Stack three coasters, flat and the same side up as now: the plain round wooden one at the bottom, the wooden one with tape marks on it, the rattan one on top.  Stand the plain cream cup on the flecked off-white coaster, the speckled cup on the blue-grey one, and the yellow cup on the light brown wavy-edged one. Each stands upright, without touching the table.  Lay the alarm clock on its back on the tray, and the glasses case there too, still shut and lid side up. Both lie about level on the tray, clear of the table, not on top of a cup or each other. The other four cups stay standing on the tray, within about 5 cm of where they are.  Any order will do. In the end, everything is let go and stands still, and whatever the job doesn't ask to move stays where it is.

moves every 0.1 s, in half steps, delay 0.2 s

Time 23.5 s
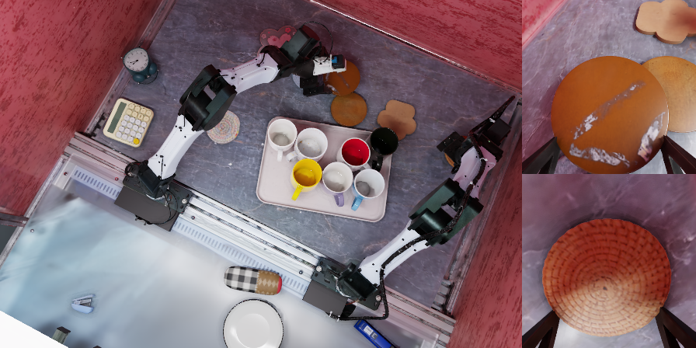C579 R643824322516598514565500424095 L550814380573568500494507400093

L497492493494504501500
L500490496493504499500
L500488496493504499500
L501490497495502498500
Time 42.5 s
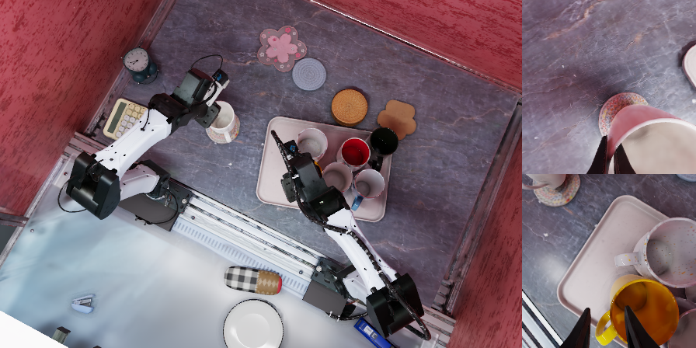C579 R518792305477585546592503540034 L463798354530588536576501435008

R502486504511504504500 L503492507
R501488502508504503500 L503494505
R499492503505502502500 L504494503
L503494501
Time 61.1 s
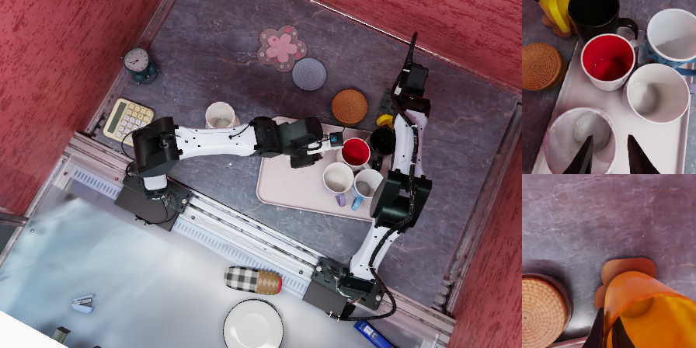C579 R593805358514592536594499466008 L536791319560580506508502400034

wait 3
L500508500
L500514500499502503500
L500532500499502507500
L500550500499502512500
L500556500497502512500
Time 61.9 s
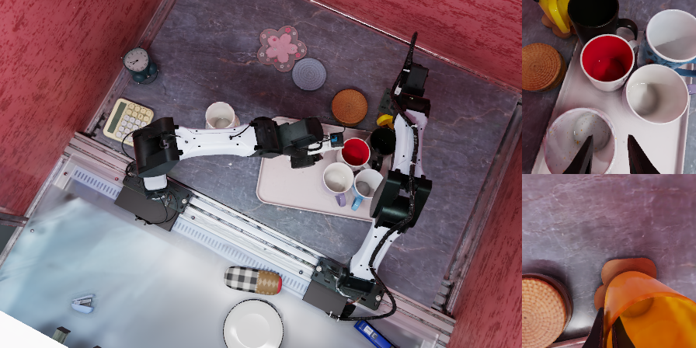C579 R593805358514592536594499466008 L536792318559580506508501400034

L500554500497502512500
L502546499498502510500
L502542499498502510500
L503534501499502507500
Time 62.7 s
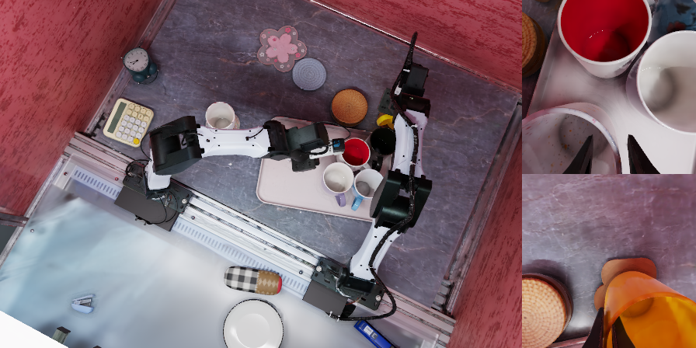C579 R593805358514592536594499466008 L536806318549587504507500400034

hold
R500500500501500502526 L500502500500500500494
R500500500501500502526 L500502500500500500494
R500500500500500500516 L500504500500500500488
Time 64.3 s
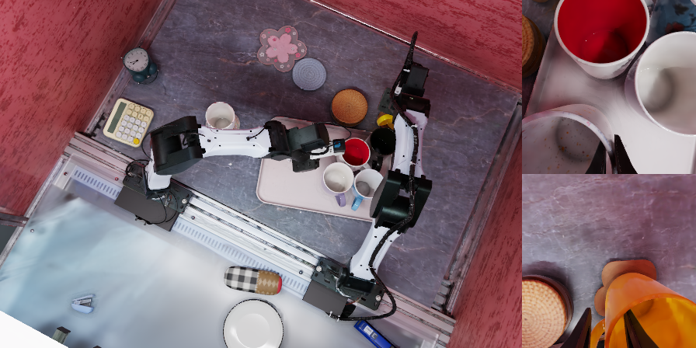C579 R593805359514592537594500466033 L536806318550587503507499400009

R497448495 L500488500
R499434498 L501472502
R500424500 L499454503
R500436500 L499434512
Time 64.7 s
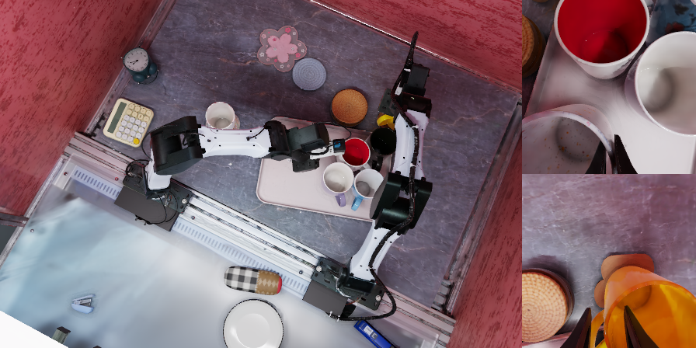C579 R593800357513592536594499466033 L536806318549587503507499400009

R500452496 L502414519
R500474496 L510410524503500492500
R501488497 L510412526506502488500
R501490502 L507428519506502488500
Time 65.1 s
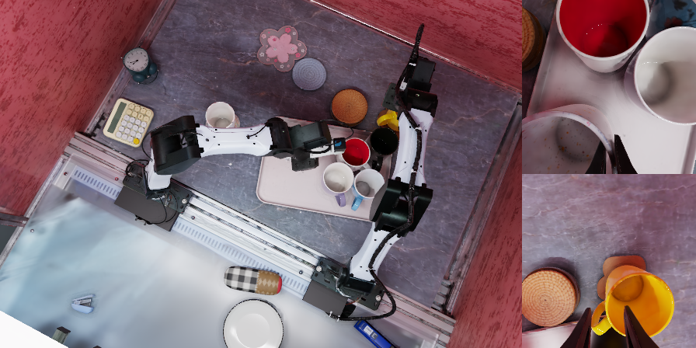C579 R593792357514592537594500466033 L535802319545589502508499400009

R503490505 L505440511504502489500
R503488507 L507444510503502488500
R504488509 L512440510504502485500
R504490509 L516438510506502484500
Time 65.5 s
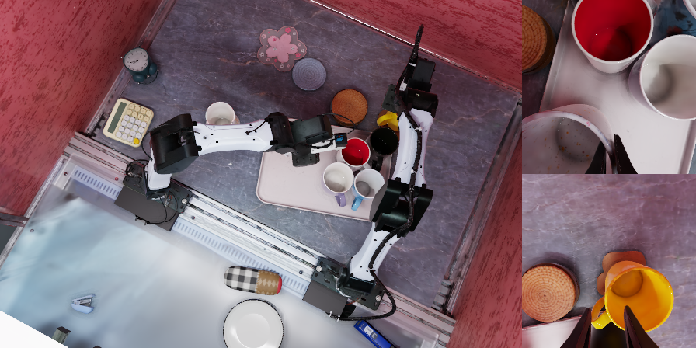C579 R592793356513593536594499466033 L534801320543590502508499400009

R503496505 L517438512505502482500
L516442510504502485500
R500508500 L511452508505500487500
R500506500 L508466503502500490500
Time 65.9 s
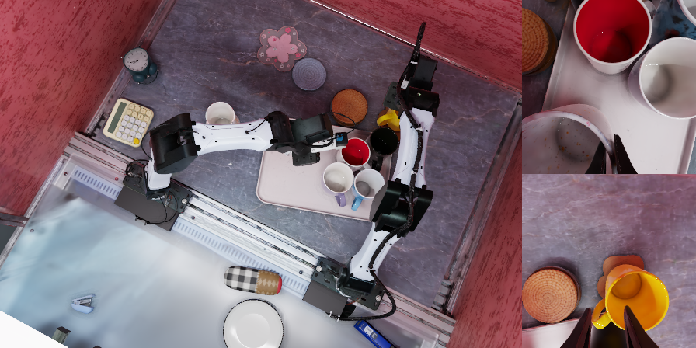C579 R593790357514592538594500466033 L535797321545589503507499400009

R500506500 L504486498
R500506500 L502500499
R501506502 L502506499
R501506502 L502506499
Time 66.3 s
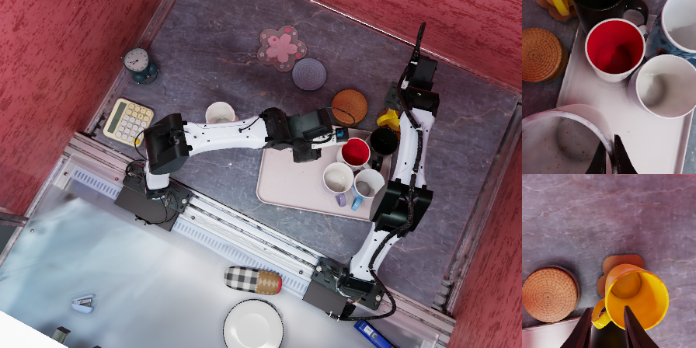C579 R593790357514592537594500466033 L535792322549587504507500400009

R500506500 L502506499
R500506500 L502506499
R500508500 L502506499
R500508500 L503506501
R500506500 L502506499
R500506500 L502506499
R500506500 L500506500
R500506500 L500506500
R500506500 L500506500
R500506500 L500506500
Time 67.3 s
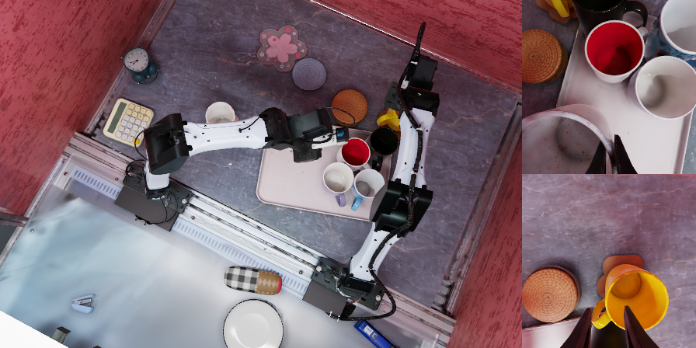C579 R593790357514592537594500466033 L536792321550587504507500400009

R500506500 L500506500
R500504500 L500506500
L500506500
L500506500
L500506500
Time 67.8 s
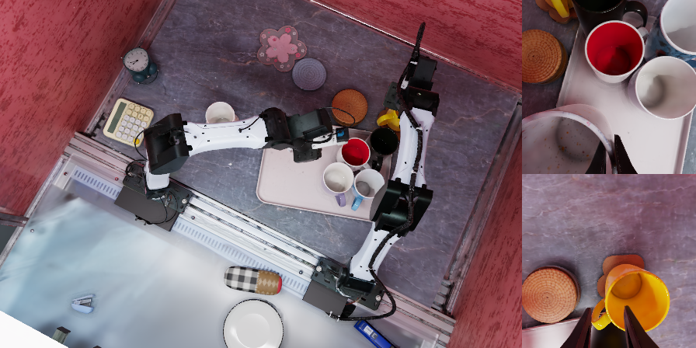C579 R593791357514592537594500466033 L536792321549587503507500400009

L500504500
hold
hold
hold
R497494490500500500540 L502496517
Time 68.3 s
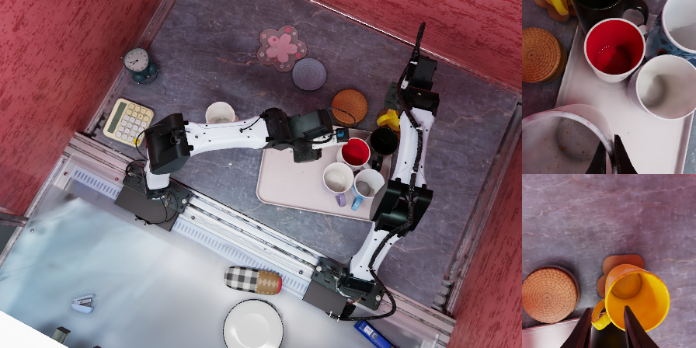C579 R593791357514592537594500466033 L536793321549587503507500400009

R493486481500500500540 L505494533502496499500
R484480459501496502536 L510490571502488499500
R475468439503490501516 L512484599502482499500
R461448415508482498508 L513484623502476499500
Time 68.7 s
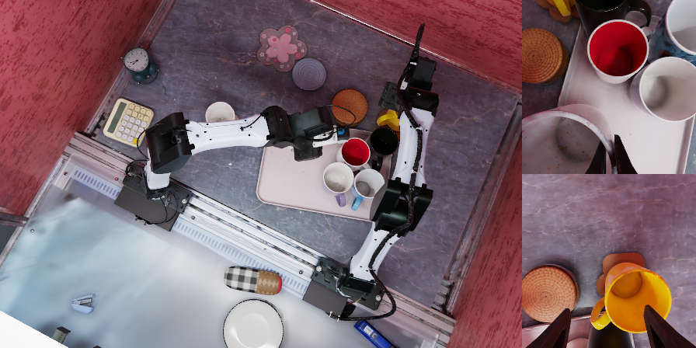C579 R592794355513593534594499466080 L537793325549587504509499400009

R452430405516476497500 L509486629501472502500
R435434389519464498500 L503500630499468507500
R422444380520454499500 L499512627495466513500
R407464376516444501500 L495524631494464514500
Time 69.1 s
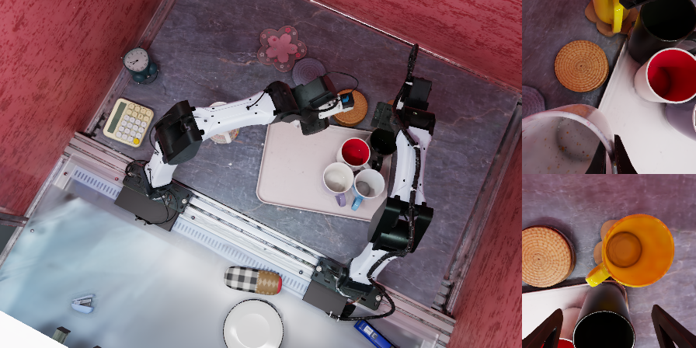C579 R587791336510594533597498474088 L541790347551585512524499403009

R394476378514438502500 L488532637494460516500
R382488384512430503500 L483534630501464506500
R377496384509428505500 L482534620505468497500
R373504384506424504500 L484530586506478495500
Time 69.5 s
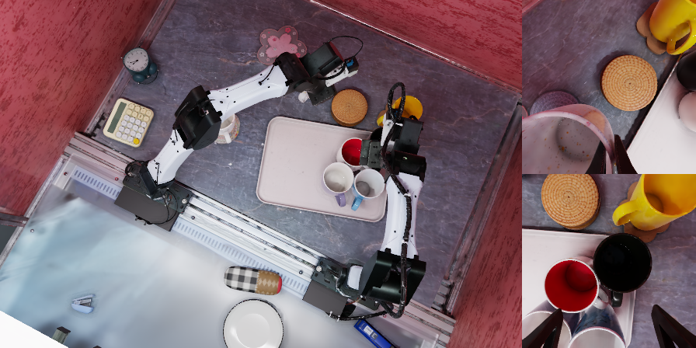C579 R573788314500593538600500501088 L544794370546587519541499409009

R368512379503422505500 L497524563507486492500
R366520374500422504500 L506514535505492493500
R367526373498422505500 L507508514505496496500
R370526370499424507500 L503506505
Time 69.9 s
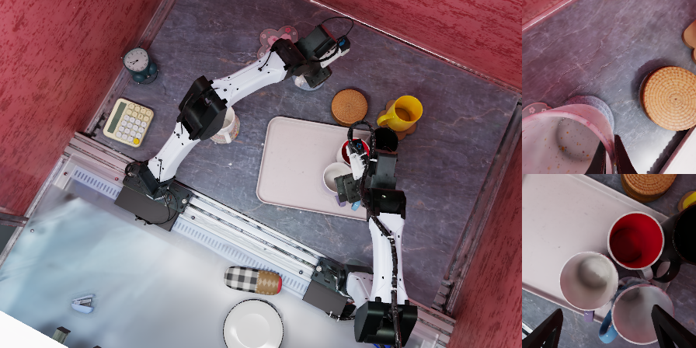C579 R553790296485592537592499539088 L541798382546585525549499413009

R376526367497428508500 L499508503
R379522365497432508500 L496510502
R382520366495438509500 L496510500
R387520368494446505500 L496508500
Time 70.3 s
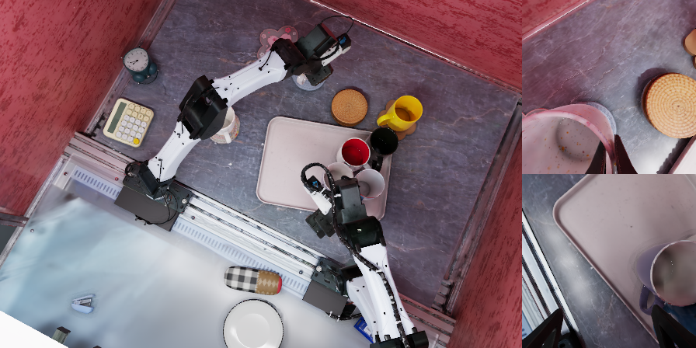C579 R531794276469591528566500575088 L542798382547584526549500413009

R394522373493454503500 L498502501
R395522384495464503500 L499500503
R393520394495472503500
R391518404497482504500
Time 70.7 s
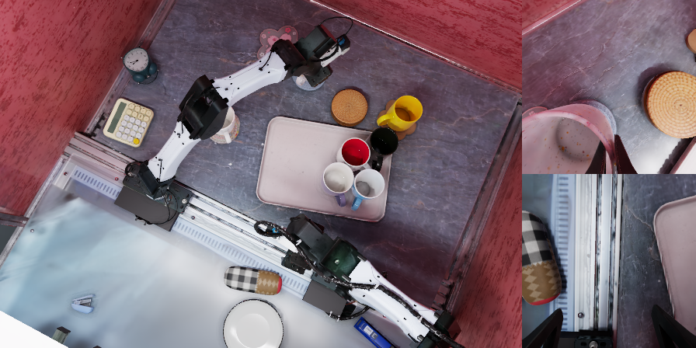C579 R512797253461591511531503595088 L542799382546585526550500413009

R390518411498488505500
R405506437500496513500
R416492459501504520500
R443482483501508520500
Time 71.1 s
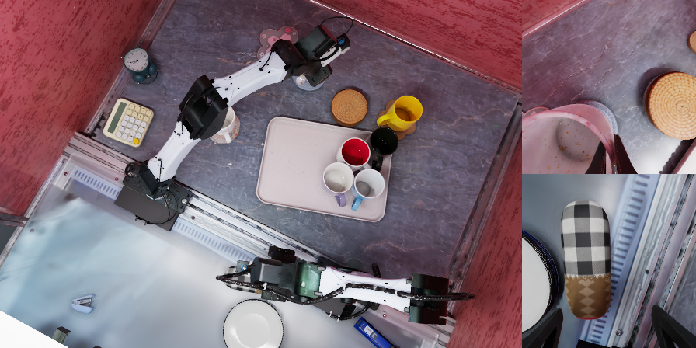C579 R499805235468595501513504599088 L542799383546584527550500413009

R462480494501508515500
R475478499500506513500
R482480500499504512500
R484482499500502509500
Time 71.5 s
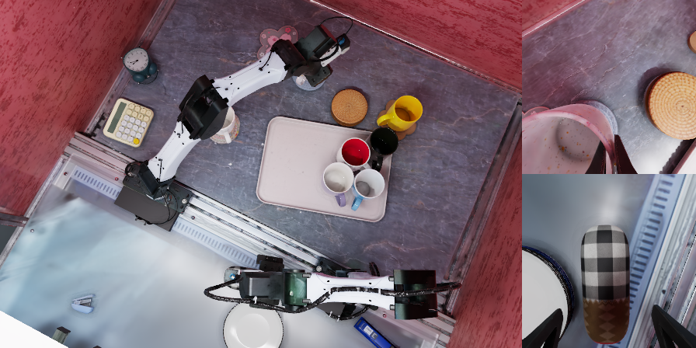C579 R493805234464593502516504599088 L542799383546584527550500413009

R486482498500502509500
R488484499500502509500
R492488497499502507500
R497490499
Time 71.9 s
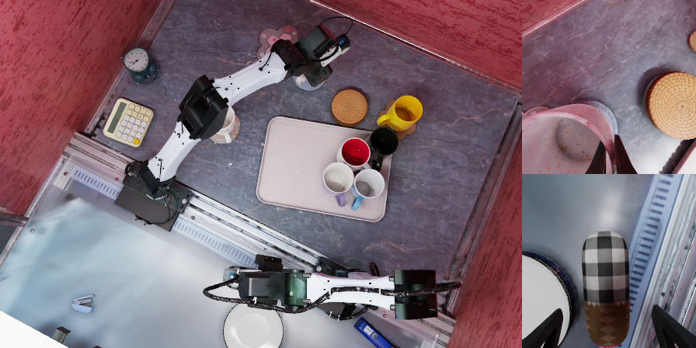C579 R492804234462592503517504598088 L542799383546584527550500413009

R499494498
hold
hold
hold
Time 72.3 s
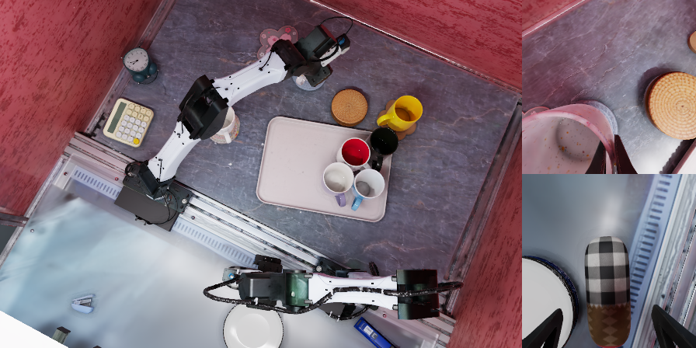C579 R491803234460591503518505598088 L542799383546584527550500413009

hold
R500508500500498496500 L499504498
R500514500501498493500 L498510501499500503500
R499530498500498487500 L498520501497500504500
R499546498500498478500 L497526504495500504500
R499554498501498475500 L499532503496500506500
R499554498501498475500 L499536503495500507500
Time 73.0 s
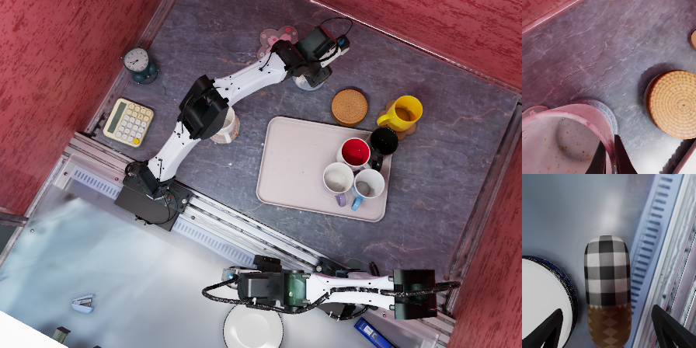C579 R491806233464593503518504598088 L541801382546585526550500413009

R500548500500498478500 L497526504495500504500
R501546502500498478500 L500512504
R503546501498498479500 L500502504
R504546500498498479500 L500502504
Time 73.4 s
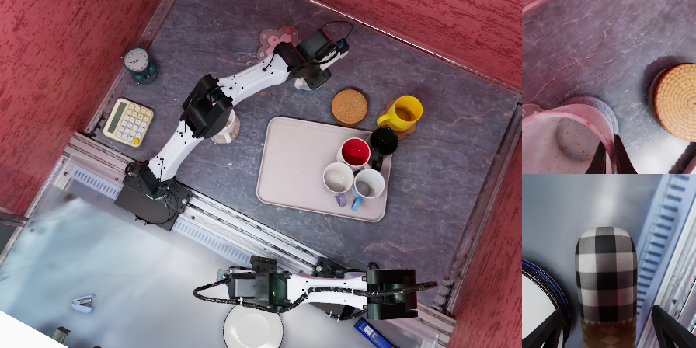C579 R491814233476597503518502598088 L541805382543587525550500413009

R507540501499498480500 L500502504
R506532499498498483500 L500502504
R511522499498498487500 L500502504
R513516498497498490500 L500502504
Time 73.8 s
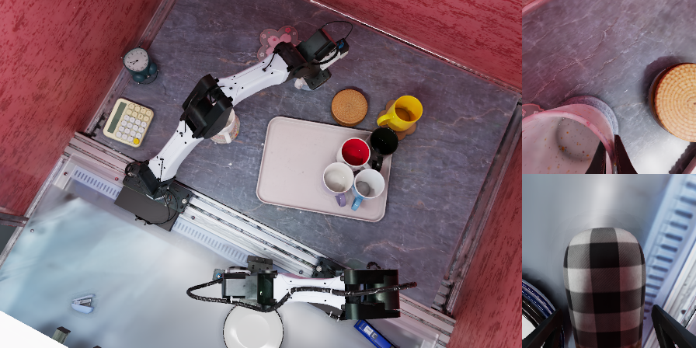C579 R490819233483598503518500598088 L541805382543587525550500413009

R515514499497498490500 L500502504
R515514499497498490500
R515514499497498490500
R514514497498498492500 L496502500
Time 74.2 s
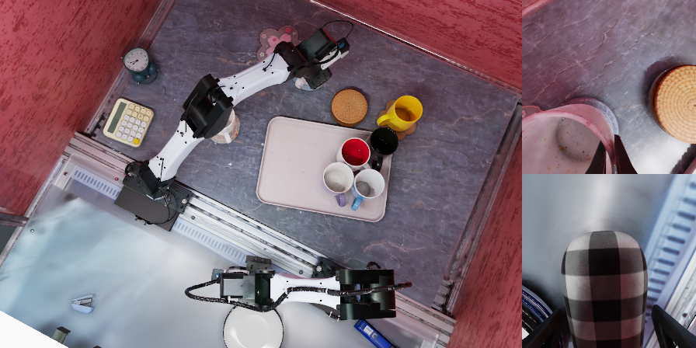C579 R490819233483599503518500598088 L542805383543587525550500414009

R514514497498498492500 L497502499
R514512497498498492500 L497502499
R514508497499498494500
R512506497
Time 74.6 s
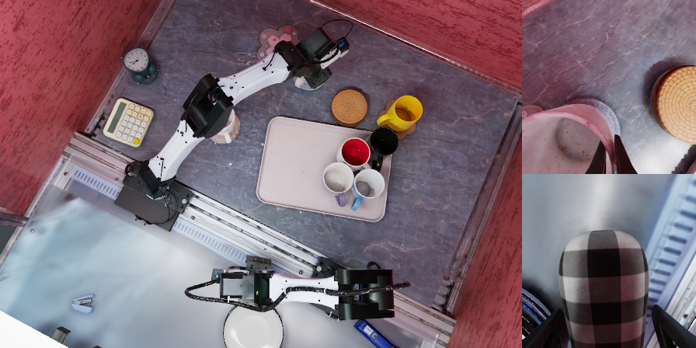C579 R490820234485599504517499598088 L541805383543587525550500414009

R510504497
R508504498
R508504498
R508504498
R506504499
R506502499
R506502499
R504502500
hold
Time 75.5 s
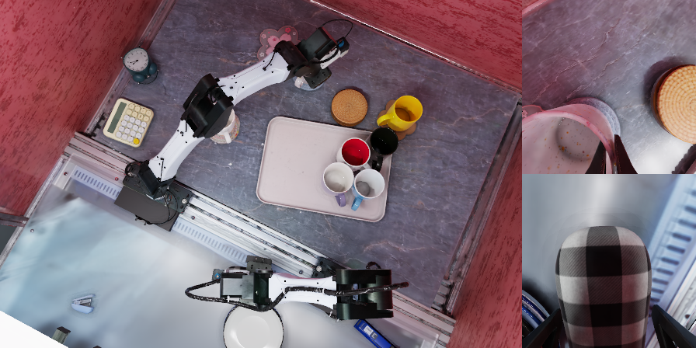C579 R491820233486599503517499599088 L541805383543587525550500414009

hold
hold
hold
R498498501498500501495 L499500498501500502525
R498498501498500501495 L499500498501500502525
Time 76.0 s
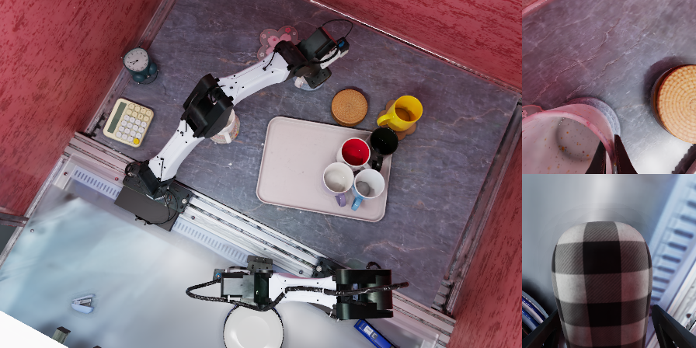C579 R491821234487599503517499599088 L541805383543587525550500414009

R497498499500500500492 L497504499499500503516
R494496501502500504492 L496510495
R490496503502500504492 L496510495
R491496504502502504492 L496510495
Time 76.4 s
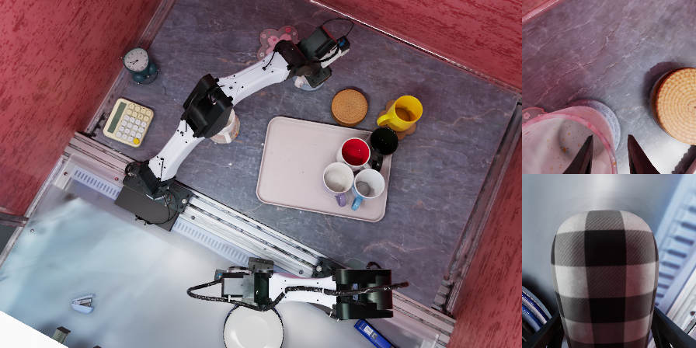C579 R493821233489599502516500599077 L542804383544586525550500413034

R491496504502502504492 L496510495
R492496502502500504492 L498508496
R492496502502500504492 L499508498
R492496502502500504492 L499506498
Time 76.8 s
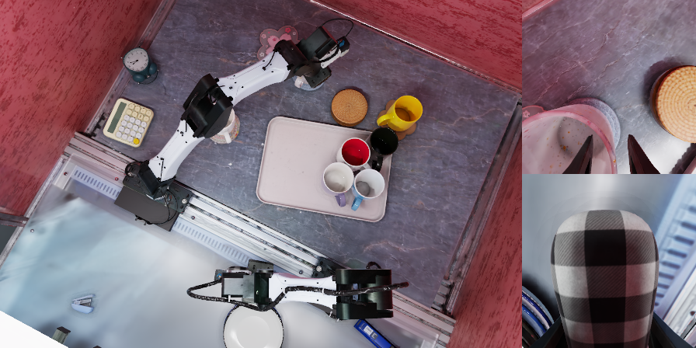C579 R493821233489599502516500599066 L541805383543587525550500413034

R492496502502502504492 L501506497
R492496502502502504495 L501504497
R493496503501502502495
R493496503502502504506
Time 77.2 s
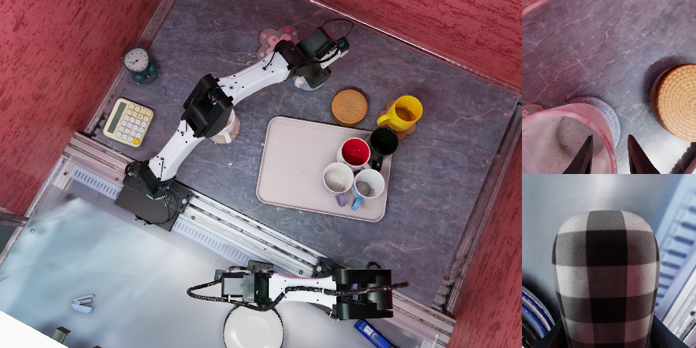C579 R493821233489599502516500599065 L541805383543587524550500413034

R493496503
R492496502 L499494498
R493496503 L499486498
R493490503 L496466497
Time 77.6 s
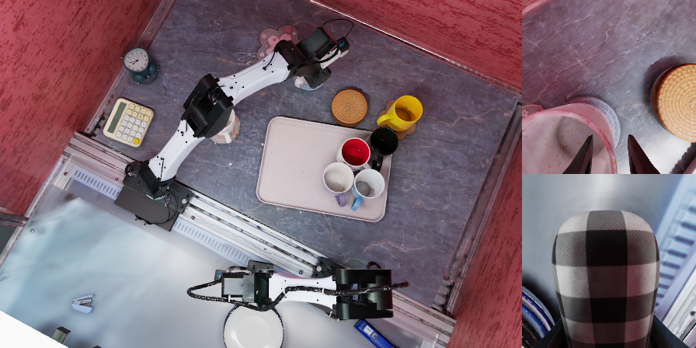C579 R493821233489599502517500599065 L541805383542587524550500413034

R492482502 L496448495
R495466503 L495436494
R499452503 L491432491
R512440507 L489440492
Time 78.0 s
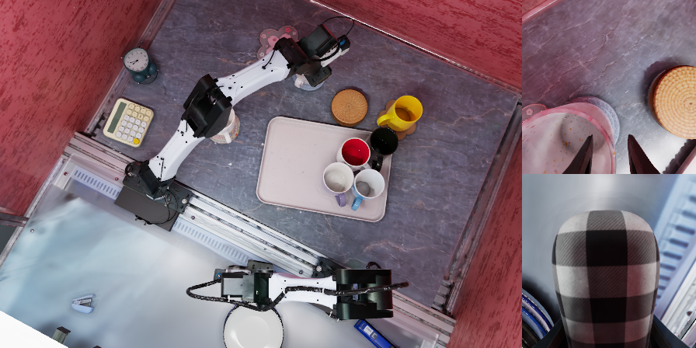C579 R491820234486599503517499598065 L541801383543587524550500413034

R524436513497498495500 L489446492
R533448513497498490500 L491462491
R536460509497496488500 L492470493
R534480501496494487500 L495474494
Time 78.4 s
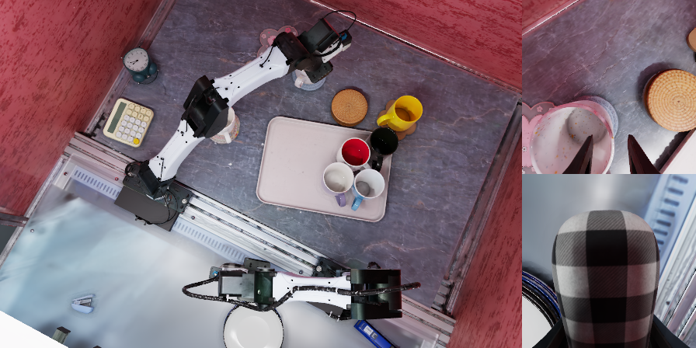C579 R489809236482598504519500598065 L541795383542588524550500413034

R530492497497494488500 L496474495
R523496493496494491500 L499472498
R519496493497494493500 L499472498504500494500
R514496493496494495500 L499472498504500494500
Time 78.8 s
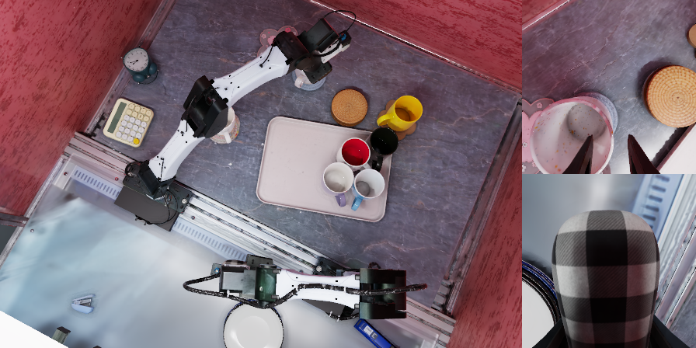C579 R491807237485599504519499598065 L540796382541588523550499413034

R514496493496496495500 L499474498505500496500
R511496495496496495500 L502476499
R506498495 L503484501
R503498496 L501494502
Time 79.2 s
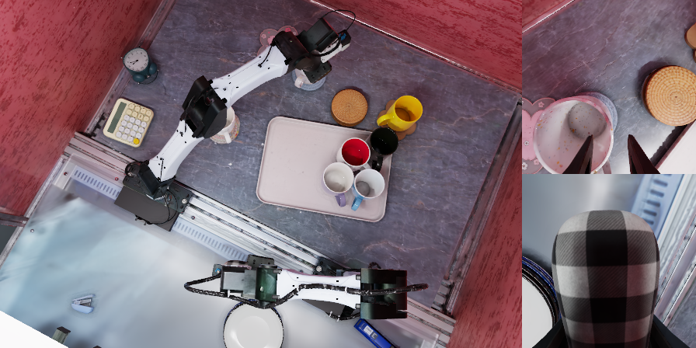C579 R493807237487599504517499599065 L540793382542588524550500413034

R501500497
L498504501
hold
hold
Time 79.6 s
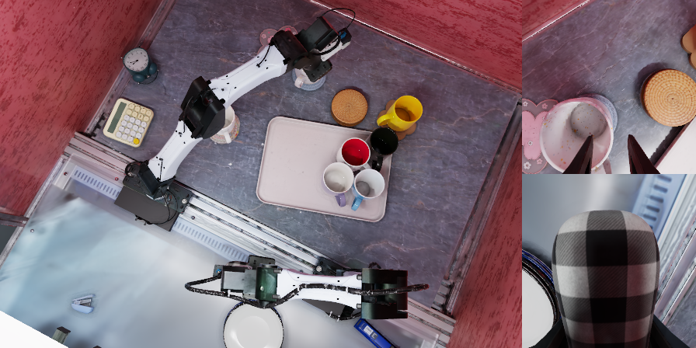C579 R493807236488599502516500599065 L540792382543587525550500413034

hold
hold
R503500514 L491490500500498500540
R505498529500502500500 L484480499499498498540
R511496559503504501500 L460468499501494497540
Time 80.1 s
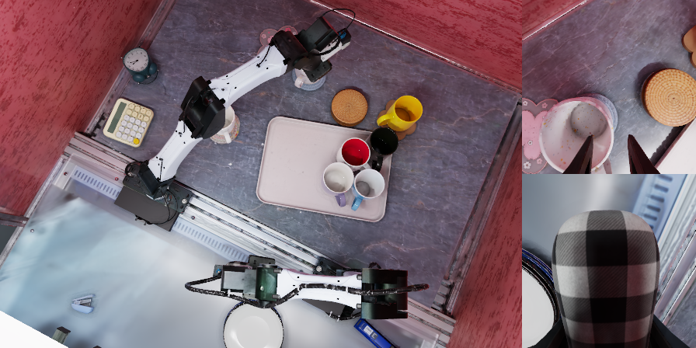C579 R493807237488599502516500599065 L540792382542587525550500414054

R517494581 L441460502502490495522
R524490604503502501500 L407456510503478492512
R530488617503500501500 L386454522506468486500
R530486621504498503500 L358466529509452482500
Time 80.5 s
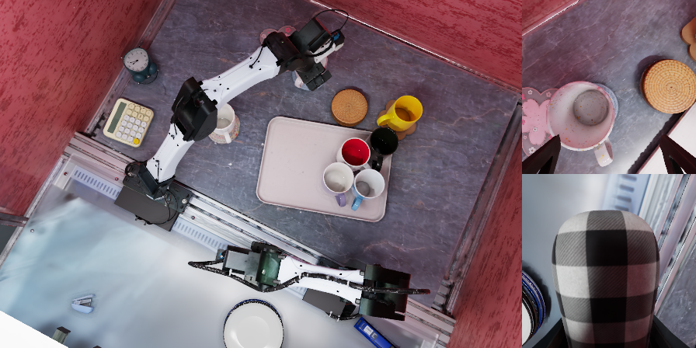C579 R496806250488599503523500597065 L531788380542587526553500415095

R530488621505496502500 L348474534512442479500
R527496620504496498500 L342490541515432477500
R523502620501498497500 L345500546518426478500
R521506621497498495500 L345514551521420479500
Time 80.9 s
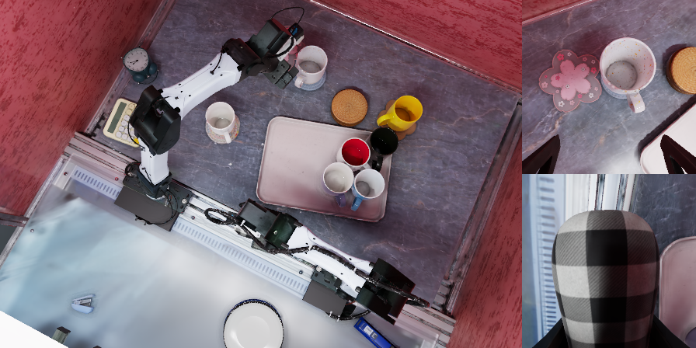C579 R501803272485599508531497595065 L504784380539584539573499431095

R521506621495500494500 L343520552522416481500
R525508621489500492500 L339520553525412483500
R530514617487500491500 L335516553528410484500
R542522611488502493500 L329512552533410486500
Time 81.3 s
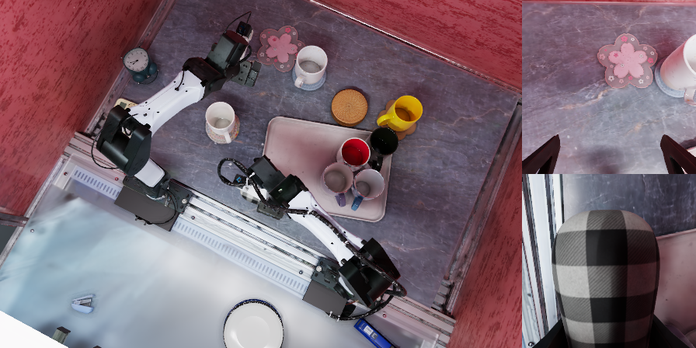C579 R505802298488599509537496593065 L473790385521576561595498470095

R551528602488502494500 L326512549534410488500
R566536590496500500500 L322512546536412492500
R574540589502500504500 L322512546535414494500
R572548574504498505500 L321514542535420499500
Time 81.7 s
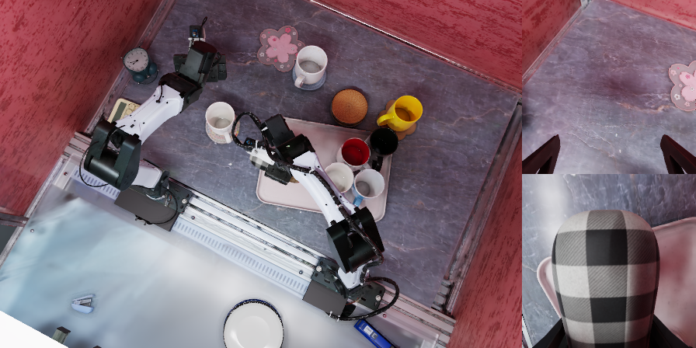C579 R513804317490599508542497591065 L449793389497568573600496508095

R561550571510498506500 L320514541531426500500
R537550553507494505500 L329520536526438503500
R519550535505494506500 L338530532518448505500
R504544513500492504500 L376532524513464505500
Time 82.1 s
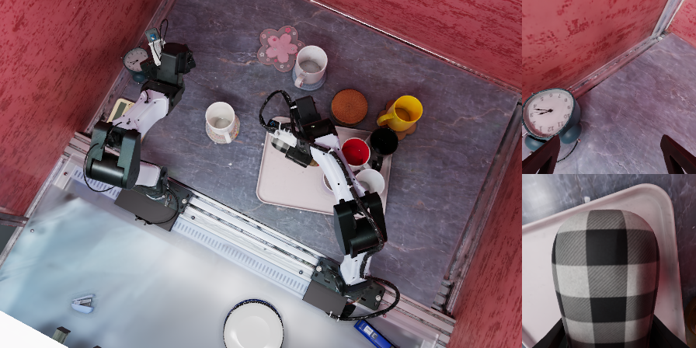C579 R526809328489599512545494589065 L420796394467557575589492545095

R496536502497494504500 L410532521509478505500
R492530493495496503500 L454522516504492505500
R495530489494498501500 L477516513
R497530488494498501500 L494514510
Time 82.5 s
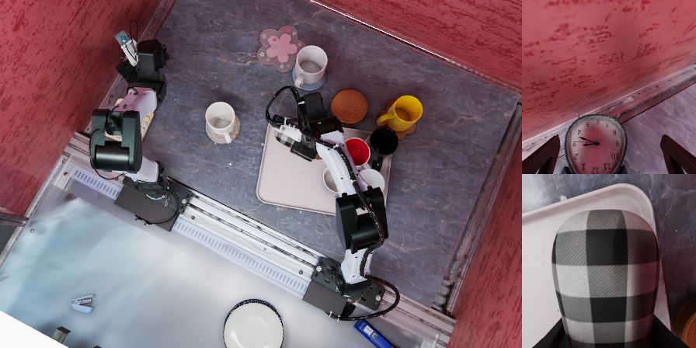C579 R527810331487598515543492590065 L403800396454552571580489560095

R497532488494498501500 L496518506
R497528488494498501500 L497522504
R497518493 L496524502494502501500
R496506497 L496522502494500501500
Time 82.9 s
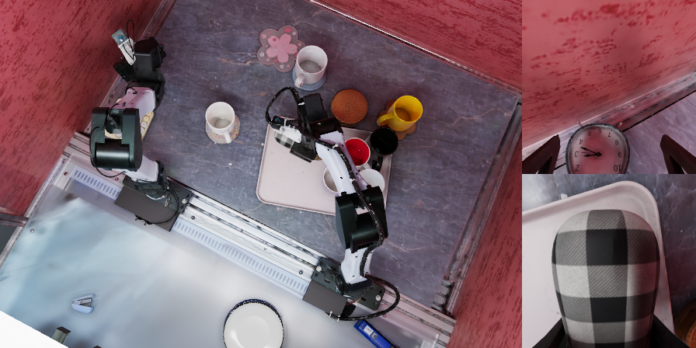C579 R527813330487598513542494590065 L402799397453550573580488559095

L498512501
L500504500
hold
hold
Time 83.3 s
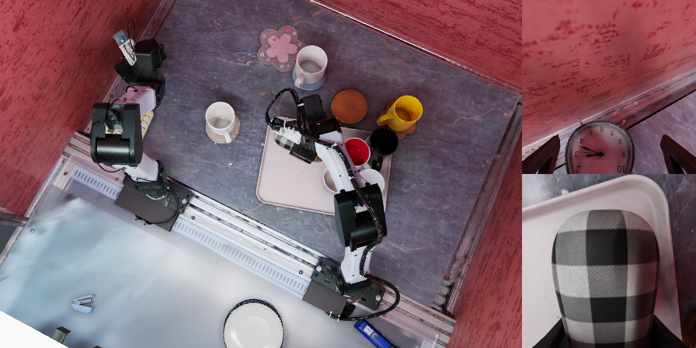C579 R527814330486598513542494590065 L402802397453552571580490559095

hold
R502504499497500499500 L497506499498500501500
R503508501 L495514498
R502520504493500499500 L493530495491500500500
R502530504490500498500 L491544491487500500500
R501530506489500496500 L494552492485502501500
R502520508492500497500 L497554493483502502500
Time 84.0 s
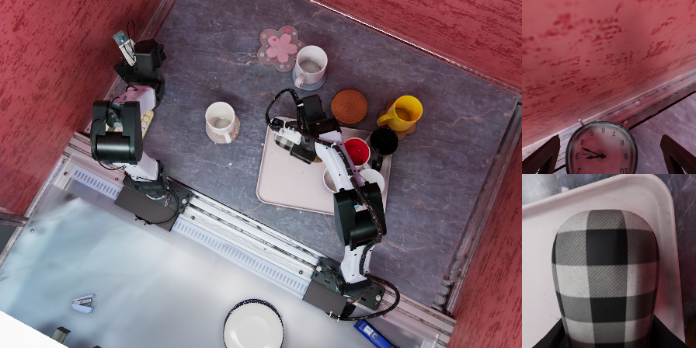C579 R527818329487599508542498591065 L401806397453555569580493560095

R501506511 L500550496485502501500
R502500508 L500546496487500500500
R502498508 L500534500490500498500
R502498508 L499524503493500499500
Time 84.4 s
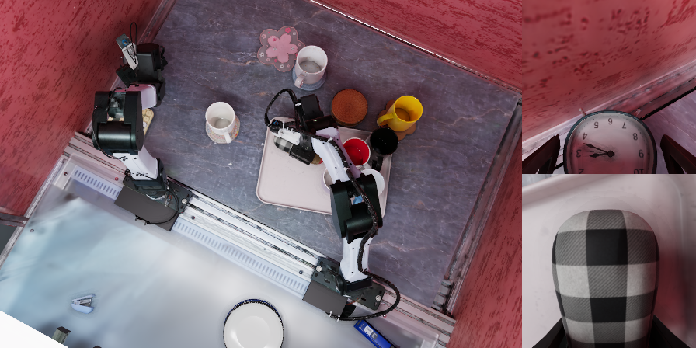C579 R527821329488599506542500591065 L401813396453560565580498560095

R502498508 L499508507
R502498508 L500500509
R502498508 L500494509
R502498508 L499494507
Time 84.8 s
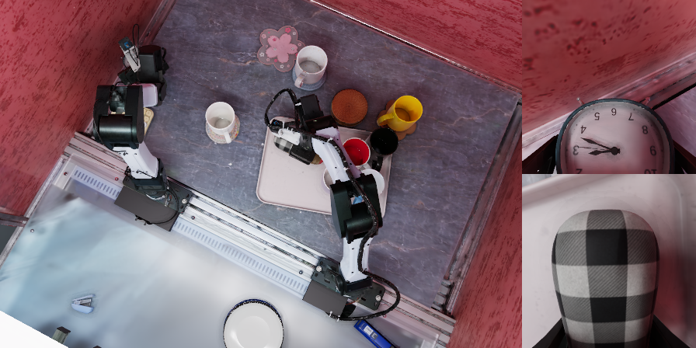C579 R527821329488599506542500591065 L401817395453562563580500560095

R501498506 L499496507
R502498504 L499496507
L498496505
L499500503
